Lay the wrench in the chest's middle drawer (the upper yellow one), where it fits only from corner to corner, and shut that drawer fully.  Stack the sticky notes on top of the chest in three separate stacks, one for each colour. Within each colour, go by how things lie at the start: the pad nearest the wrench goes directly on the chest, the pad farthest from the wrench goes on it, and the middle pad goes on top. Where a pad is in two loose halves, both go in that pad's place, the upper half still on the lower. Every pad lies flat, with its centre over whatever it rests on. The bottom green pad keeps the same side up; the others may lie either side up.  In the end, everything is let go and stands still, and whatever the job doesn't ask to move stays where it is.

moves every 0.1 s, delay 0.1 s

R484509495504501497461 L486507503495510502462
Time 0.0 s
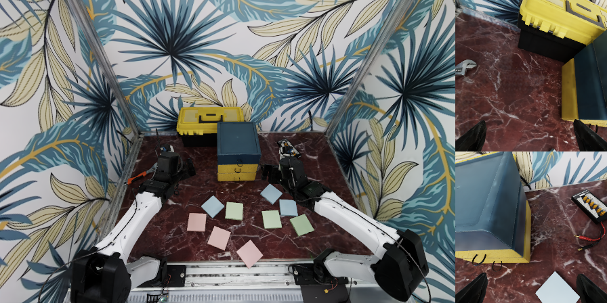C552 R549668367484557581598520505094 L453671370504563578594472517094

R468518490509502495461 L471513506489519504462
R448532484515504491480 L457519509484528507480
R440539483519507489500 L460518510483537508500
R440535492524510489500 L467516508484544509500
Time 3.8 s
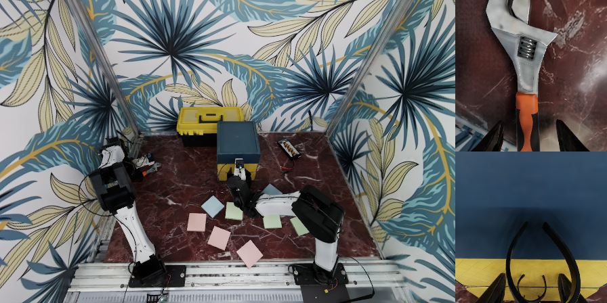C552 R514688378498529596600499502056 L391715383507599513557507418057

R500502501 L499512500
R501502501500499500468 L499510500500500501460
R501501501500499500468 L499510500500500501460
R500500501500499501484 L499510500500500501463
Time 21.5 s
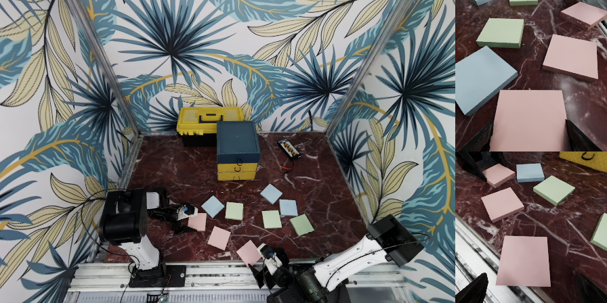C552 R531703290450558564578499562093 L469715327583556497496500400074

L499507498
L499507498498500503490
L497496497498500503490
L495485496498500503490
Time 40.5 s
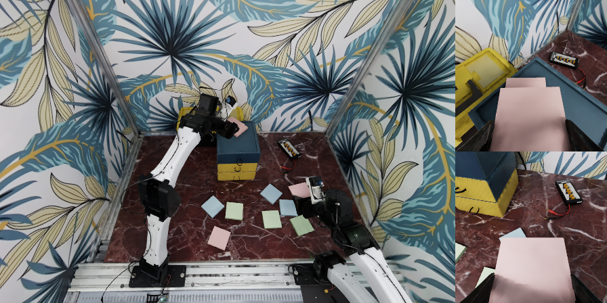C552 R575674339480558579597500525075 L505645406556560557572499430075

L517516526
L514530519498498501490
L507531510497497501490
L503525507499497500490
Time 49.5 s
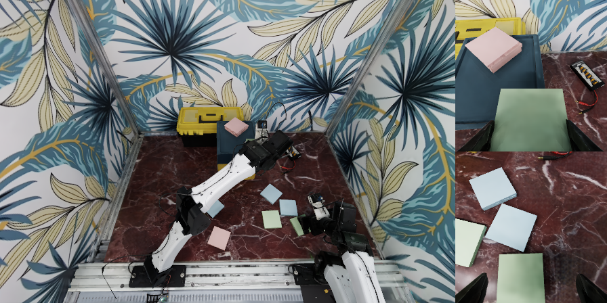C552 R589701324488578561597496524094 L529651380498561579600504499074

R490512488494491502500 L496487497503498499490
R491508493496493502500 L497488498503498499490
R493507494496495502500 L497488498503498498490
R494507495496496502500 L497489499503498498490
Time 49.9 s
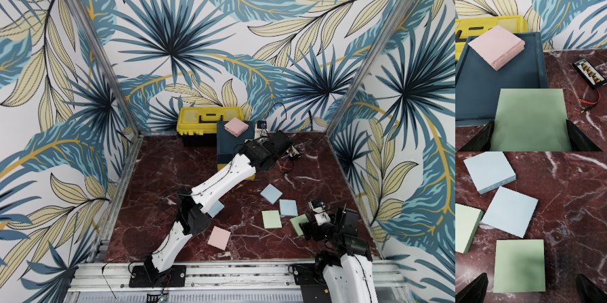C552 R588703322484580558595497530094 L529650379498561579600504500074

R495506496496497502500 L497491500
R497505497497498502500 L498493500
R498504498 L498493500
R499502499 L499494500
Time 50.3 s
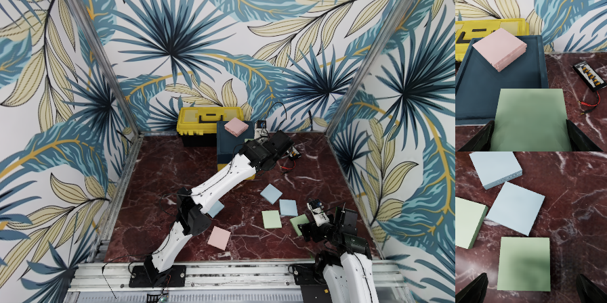C552 R587704321481581556594499533094 L528649379497560580600504502074

L499494499
L500495499
L499495499
L500495499
L499496500
L499496500
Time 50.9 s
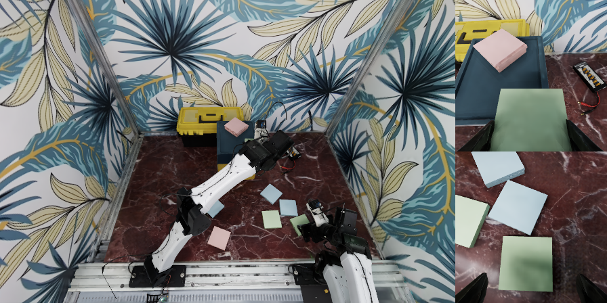C552 R586704321481581555594500533094 L528648379497560580600503502074

L500498499
L500499500
hold
hold
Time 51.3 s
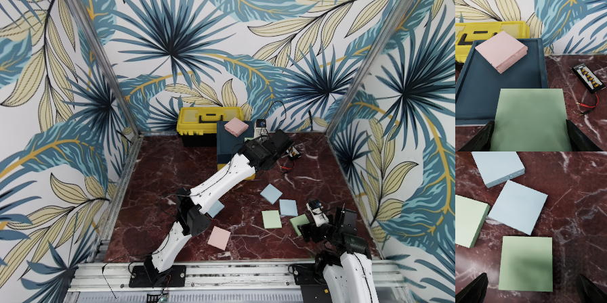C552 R586704321481581555594500533094 L528647379497559580600503502074

hold
R501506500497502498500 L500503513501500499490
R502512499493503497500 L499504526503499498490
R500521502493504497500 L499509535503498497490
R499526505496504497500 L500516541503498498490
R499526508500504497500 L504530532499499501490
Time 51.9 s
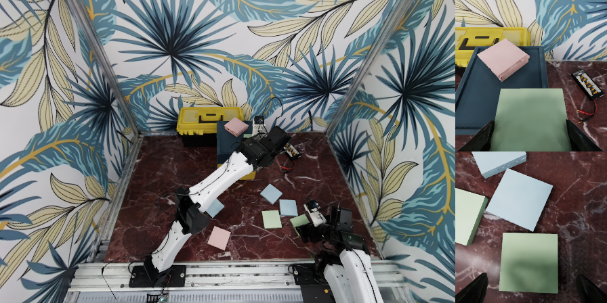C552 R585711320481586548594502534094 L526644386497555583600498505074

R500523511503504498500 L509545521494502505490
R502513512504504498500 L511547511493503506490
R500500500500500500500 L500500500500500500490
R500500500500500500500 L500500500500500500490
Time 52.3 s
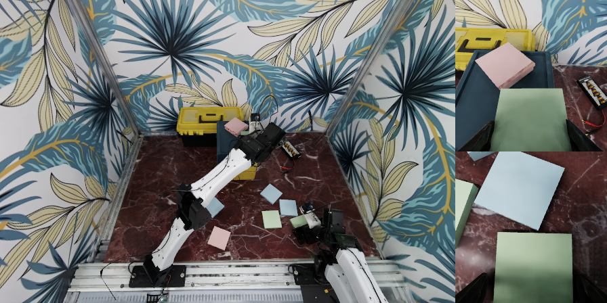C552 R584716321482586549594501533094 L525650390494557582600500507074

R500500496 L500496500
R499499497
R499500496
R499500496
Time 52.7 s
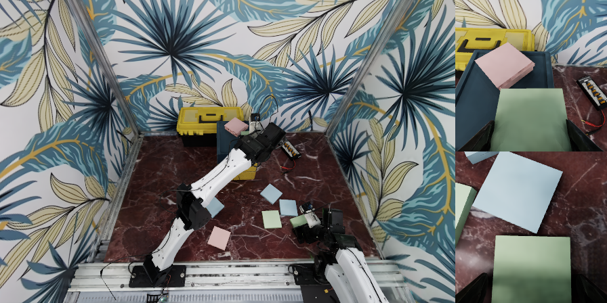C552 R584716321482586549594501533094 L525649390495556583600499507074

R499501497499501500500 L505508502498501502490
R499501497500502499500 L510516505497502503490
R499501498 L511526505496502504490
R500502499 L509547504492502508490
R502502499500503499500 L508553503491502509490
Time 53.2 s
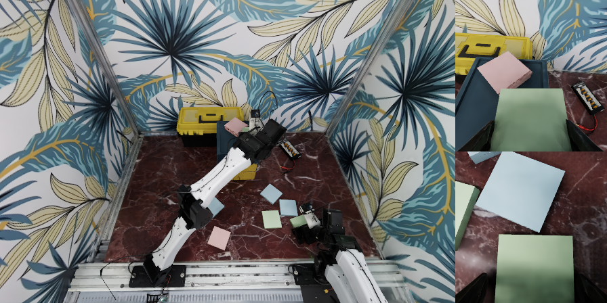C552 R583716320482586548595501533094 L526647390496555583600498507074

R502501500 L508546503493502506490
R502502500 L508531504496502502490
R502501500 L508521503498502501490
R502501500500501499472 L507510503499502499521
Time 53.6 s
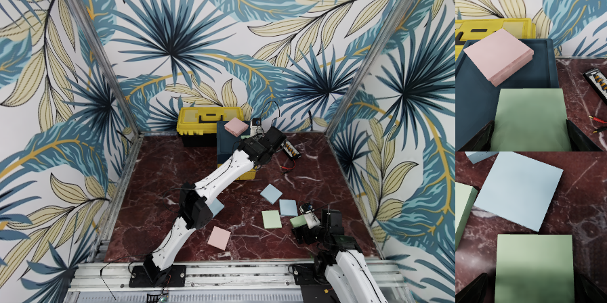C552 R584716320483586549595501531094 L526657390492559580600505506074

R501501500500501499472 L506506502500502499521
R500501500500500500486 L505507502499502499515
R500501499500500500493 L504508501
R500501499500499500493 L503506500
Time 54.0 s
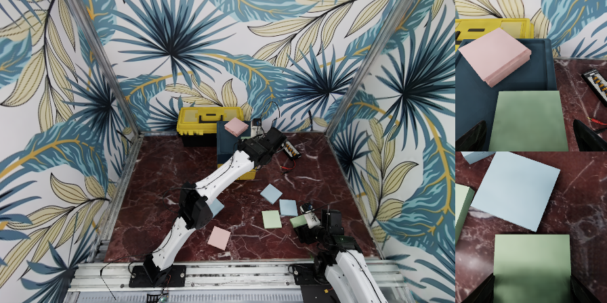C552 R584716320484586549595500530074 L527657391494559581600503506093

R500501499500499500493 L502505500
L500503500
hold
L499491496501500499500
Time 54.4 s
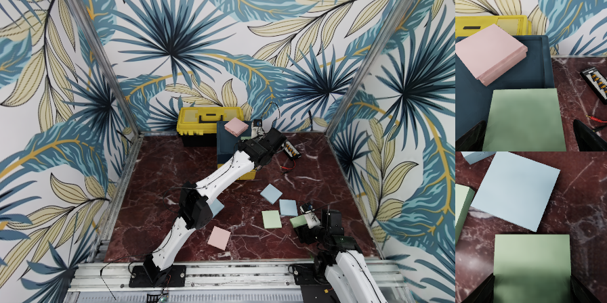C552 R584716320484585550595500530074 L528659391495560580600503504093

L500481491502500498500
R500491498 L500472479502500498500
R501482496 L501465467
R495465504500501500490 L494465455
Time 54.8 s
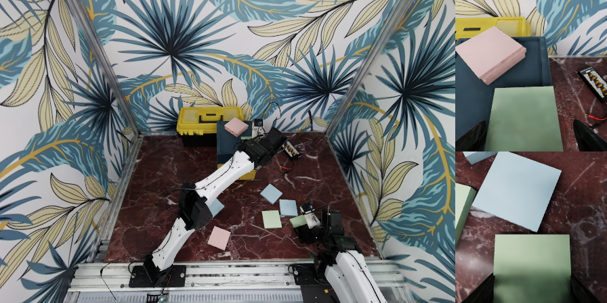C552 R584715319484586548595500531074 L529654387497559580600502502093

R488450514501503500490 L484469450502499499500
R477434532503505500490 L469484452502499501500
R473429541503510501490 L463495459503499500500
R472427547503514501490 L464506462504501499500
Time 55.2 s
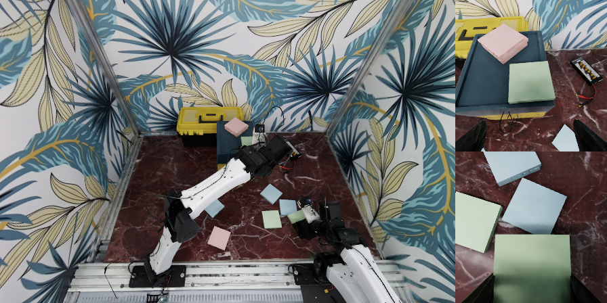C552 R576700324481587546593501536074 L522648369500560580600504497093

R473426550505517501490 L468513462504502497500
R473425550506518501490 L472524455505505497500
R472424549506518501490 L475530451505506496500
R471425548505517501490 L478540449505507497500
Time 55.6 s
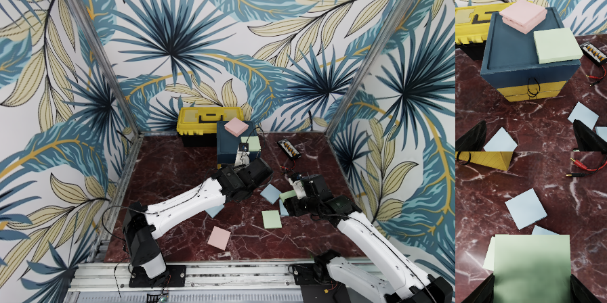C552 R565679339486587547596500528074 L509657352505560580599504491093

R471425546505516501490 L482544450505507497500
R469431546505515500490 L484548450505506497500
R466438545504514500490 L483550450505505496500
R461450546503513499490 L482550450505504495500
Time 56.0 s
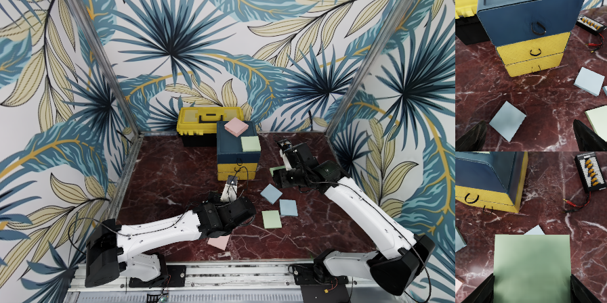C552 R552658355490585551598501518074 L501675332515560579597506477093

R458460546503513499490 L480550450505503495500
R458473544503513499490 L480549451504503495500
R458481541502512499490 L478550451504502495500
R466487534502511499490 L478545457504500495500
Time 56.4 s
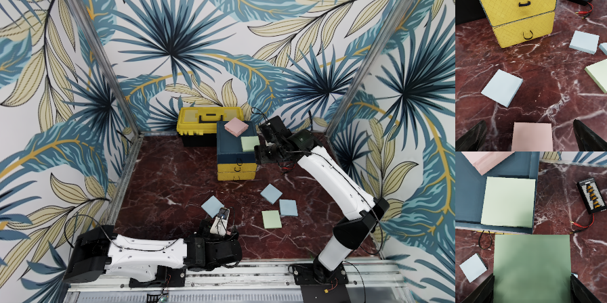C552 R535649371494585552599500511074 L495694312525559577594506465093

R473489528503510499490 L479539463504499495500
R489493513502508499490 L484523482504495496500
R499493504502506499490 L487510496504493497500
R506494497502505498490 L490500507505493498500
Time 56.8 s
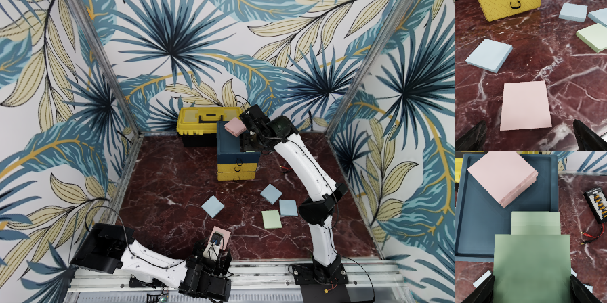C552 R527648379496585553600500507074 L492704301531558575592502460093

R504491500504504499490 L491498507505495501500
R501490503505504500490 L491499507505496503500
R500489503505504501490 L492500506505497504500
R499490503504503501490 L493500505505498504500
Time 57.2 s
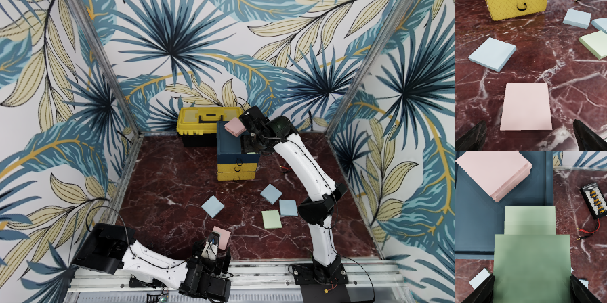C552 R528647378499585552600499504074 L491703302530556577594499465093

R499495503503502501490 L495500503503499503500
R499502503 L498499502
R499506502
R498502502
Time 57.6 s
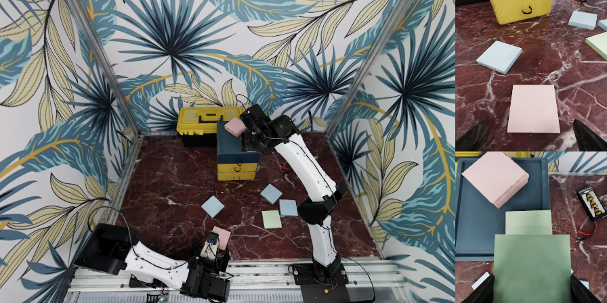C552 R528646378500584555600499502074 L490703303527554579594502466093

R498502502
R498502502
R498502501
hold
hold
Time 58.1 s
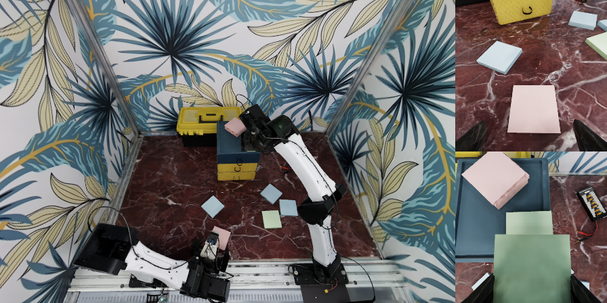C552 R528646379500584555600499502074 L490703303527554579594502466093

hold
hold
R499502515502499501490 L505503501
R498504530505498503490 L509506501
R498515533502498502490 L509509503
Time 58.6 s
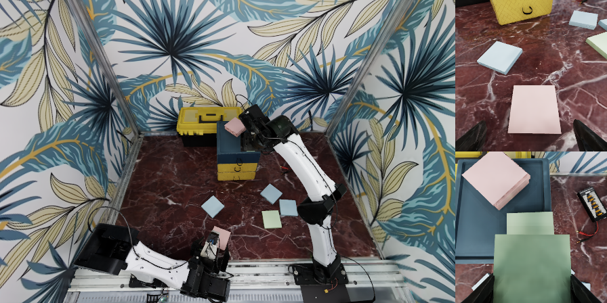C552 R527647381499583556600500503074 L490704303526554580594504466093

R500523529499498500490 L510510503
R500526518498498499490 L509510504
R499525508498497499490 L506512504
R499513504 L505513504499503499500
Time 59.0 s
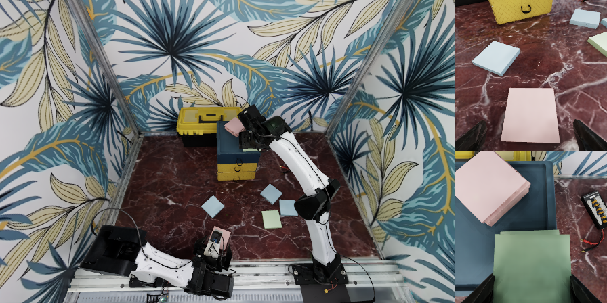C552 R527656388501584555600498503074 L492707305526554580594504467093

L506513503499503499500
L506513503498503499500
L506513502498502498500
R502501499 L505513501497502498500
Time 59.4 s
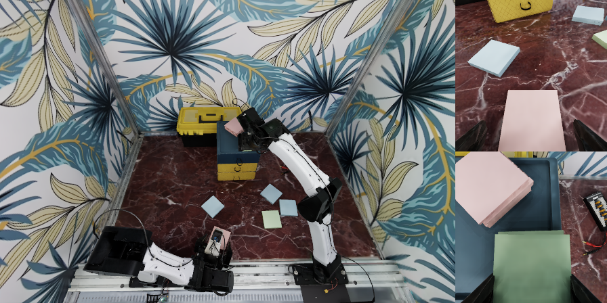C552 R526656388499583556600498503074 L492710307526553581594505467093

R502501498 L505513500497502498500
R502501498 L505513499497502498500
R502501498 L504513499498502498500
R502501498 L503513499498502498500
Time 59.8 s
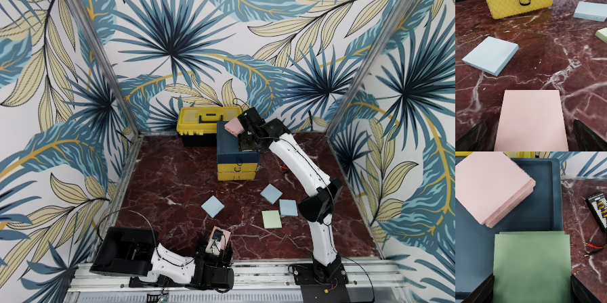C552 R526656389498583556600500505074 L493713308526553580594505466093

R502501498 L502513499498502498500
R502501498 L501511499497502497500
R502500498 L500509499497501497500
R502501498499501499521 L499509498497502499473
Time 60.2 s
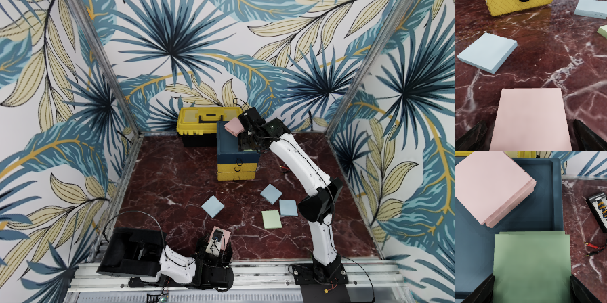C552 R526656389497583556600500505074 L493715309527552581594503466093

R502501498499501499521 L499508497497502500473
R501500499499501500515 L498508497497502501485
R500498501 L498507497497502501493
R499496503 L498507497497502501493
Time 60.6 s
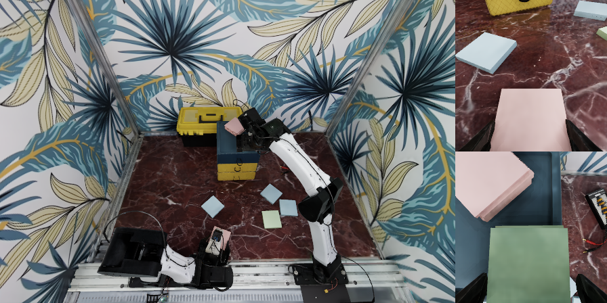C552 R527657387499585553600498505094 L493715309528552581594502466074

R498496504 L498507497497502502493
R498496504 L498507497497502502490
R498496504 L498507497497501502490
R499493501 L498497497497501502490
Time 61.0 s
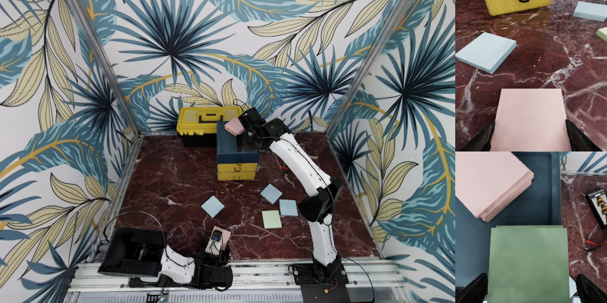C552 R527656387498584554600499505094 L493715309529552581594502466074

R499490498 L497486498498501502490
R500488494 L498469508498502502490
R501488490 L500454518499503501490
R503486477498500497500 L503437535501505500490
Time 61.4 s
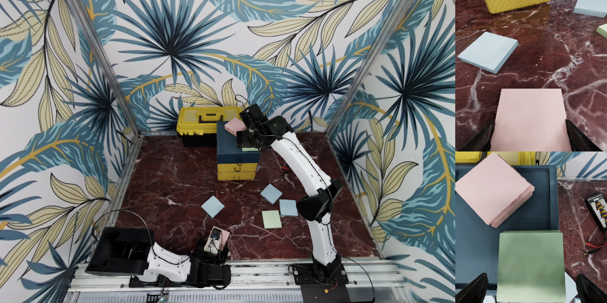C552 R527651388496582556600502504094 L491710311529556578594501465074

R504483466497500497500 L505429543502508501490
R508484452498500497500 L505425547503511503490
R514478443 L507424546503515505490
R524481441504500500500 L509424544502517505490
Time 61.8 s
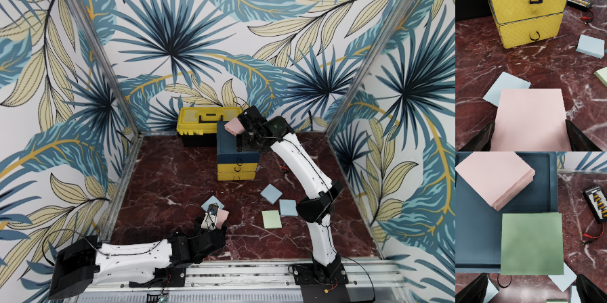C552 R528652376500587550600497505094 L490689327530556577593499464074

R527483449509501503500 L510423544502518503490
R526502456510501503500 L511422543502518501490
R520516461510500503500 L512423543502518500490
R515532464510500503500 L514428548502518500490
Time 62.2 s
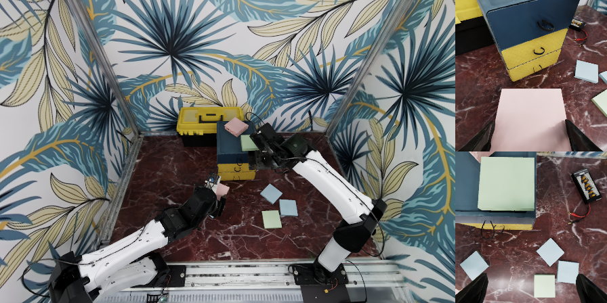C552 R539653357500585553600496506094 L490667345536558573589501455074

R512539466510500504500 L516431552502517499490
R512547467511500505500 L520442560502517498490
R511550467512501505500 L524451565503516498490
R511554467513501506500 L527462570504516497490
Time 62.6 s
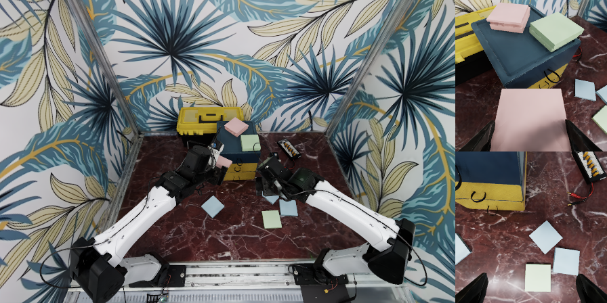C552 R545672342500583555600495508094 L493652367543560567584500446074

R510554468513501506500 L528467572504515497490
R511555468513502506500 L528468572505513496490
R510554469512502506500 L527466571506512496490
R509547473511503507500 L523468560506511496490
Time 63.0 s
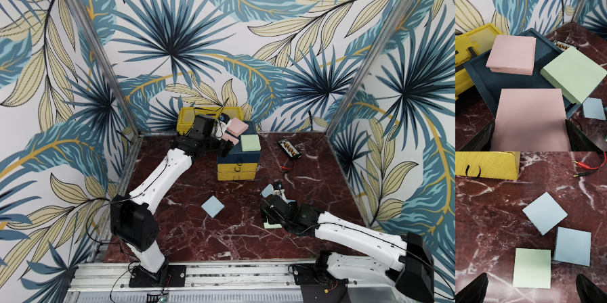C552 R550694328498580560599494511094 L501649393551561561577499437074

R508540478511503507500 L520470550506510497490
R504520490510504507500 L512477526504507497490
R500505499508504506500 L508480508504505498490
R498494506507504505500 L504484496503503498490
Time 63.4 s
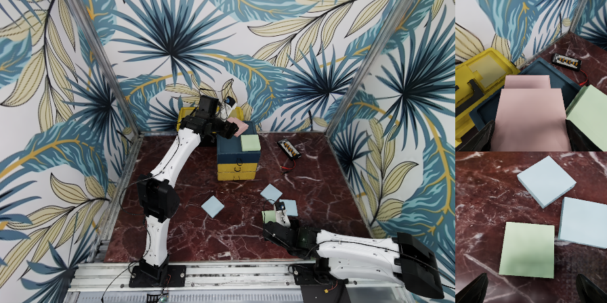C552 R553706321496577564599497510094 L505647406556560558573498431074

R500495504505503503500 L504479498505502497490
R502497502504501501500 L504477500506501497490
R503498502503501501500 L504476501506501497490
R503498501 L503477501506500497490
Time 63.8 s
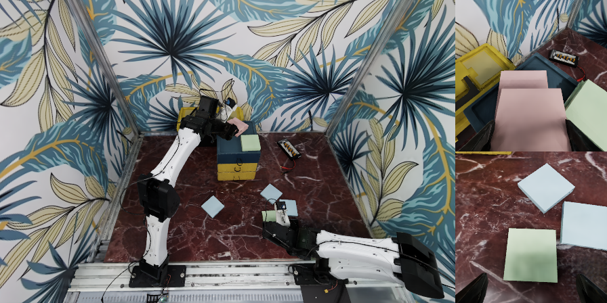C552 R552705322495575566600499508094 L505647405556561556572498431074

R503500500 L503483501505500497490
R502501499 L502492501503500498490
R502502499 L501493501
L500495500
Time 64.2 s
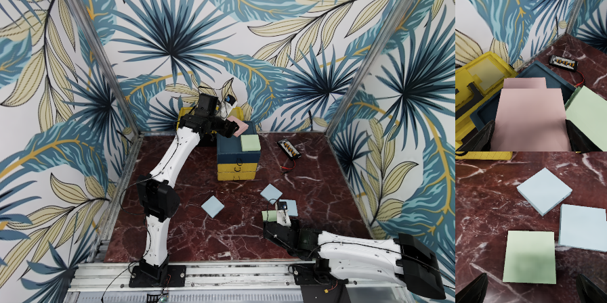C552 R552704323495574568600500507094 L506643406557557558572499430074

L500496499
L500497499
L499496498
L499495498
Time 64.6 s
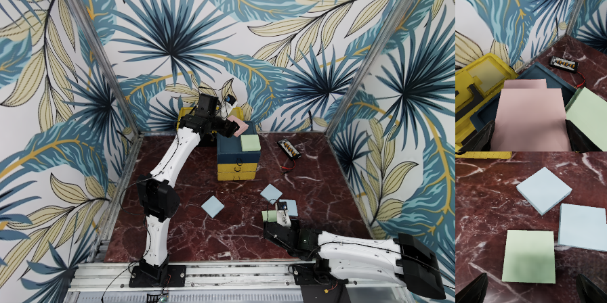C552 R553704323495574568600500507094 L506643407558557559572500430074

L499496498
L500498499
hold
L500503501
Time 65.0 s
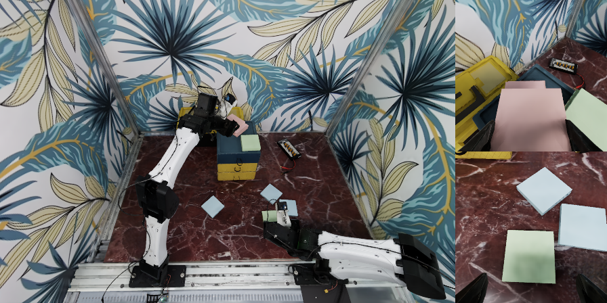C552 R553704323495574568600500507094 L506641406558555560572500430074

L500503501
L500503501
L500503500
L500503500
L500503501
L500502500
R495505503 L506498509500499500490
R491510506500501499500 L512493518502498499490
R490514509 L512504520500498500490
R492515512500502501500 L510526515496498503490
